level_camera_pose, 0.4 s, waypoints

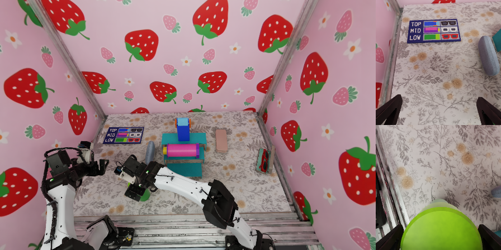R -251 754 283, -47 87 16, 32 0 95, 96. L -444 697 373, 5 68 73, 100 -1 -7, 96. Camera 900, -2 76 65, 100 2 0
R437688321453587516532500595096 L389674343505568573600499493096

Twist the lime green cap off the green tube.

R437688321453587516532500595054
